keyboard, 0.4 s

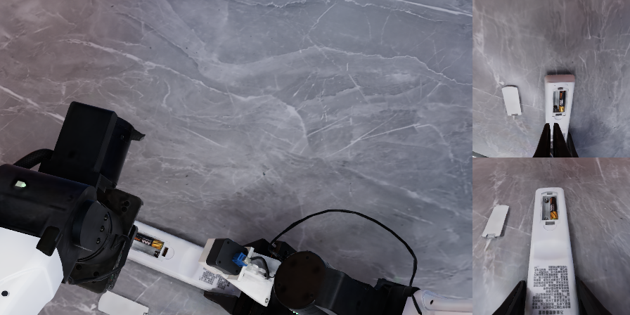R -17 752 97, -76 59 28, 37 4 93, 48. L -143 676 124, 2 100 9, 36 -9 93, 5. Camera 768, 0 95 32, 100 0 0

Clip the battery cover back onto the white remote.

R> x44 L> a11 f14 s20 k2 j1 z37
